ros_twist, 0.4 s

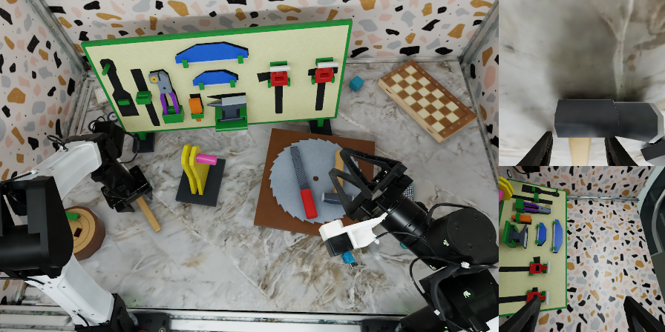R 235 -128 346, 69 72 10, -8 -6 100, 84. L 297 315 17, -9 -13 -99, 60 -80 5, 49. Camera -13 -21 860, 44 7 -90, 3 -100 -6

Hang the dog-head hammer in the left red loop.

right_twist: {linear: {x: 0.000, y: 0.000, z: 0.000}, angular: {x: 0.00, y: 0.00, z: 0.00}}
right_gripper: {position: 0.084}
left_twist: {linear: {x: 0.003, y: 0.000, z: 0.000}, angular: {x: 0.01, y: 0.00, z: 0.00}}
left_gripper: {position: 0.045}
